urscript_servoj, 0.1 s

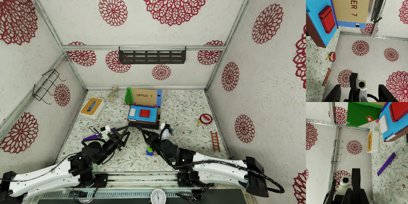R joints 71 52 30 11 28 87, 176 -20 261, 72 68 -13, 0 -20 -98, 8. L joints -65 37 23 10 -26 -98, 184 73 267, 77 -64 -6, 10 3 99, 48. Camera -130 -64 879, 64 0 -77, -1 -100 0
servoj([1.2411, 0.9120, 0.5290, 0.1863, 0.4877, 1.5165]) # right
rq_move(234) # right
servoj([-1.1406, 0.6535, 0.4004, 0.1670, -0.4459, -1.7107]) # left
rq_move(123) # left

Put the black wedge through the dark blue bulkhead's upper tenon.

servoj([1.2602, 1.0139, 0.5721, 0.2278, 0.5465, 1.2812]) # right
rq_move(255) # right
servoj([-0.8670, 0.6624, 0.5789, -0.2013, -0.0215, -1.6598]) # left
rq_move(122) # left
